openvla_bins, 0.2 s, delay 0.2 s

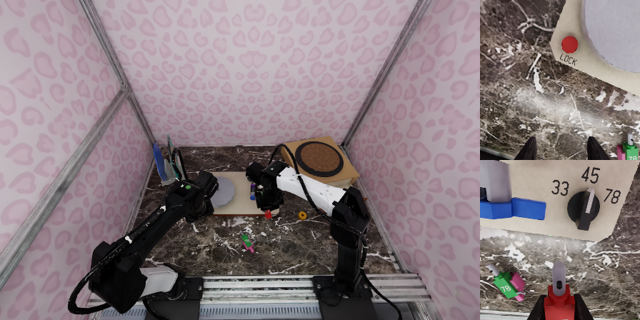R 112 202 826, 1 66 75, 99 -12 9, 22. L -155 213 787, -7 47 88, 92 -32 24, 43. Camera 888, -1 -65 -76

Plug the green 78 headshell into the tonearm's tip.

143 124 130 129 117 115 52 149 138 129 125 128 127 116
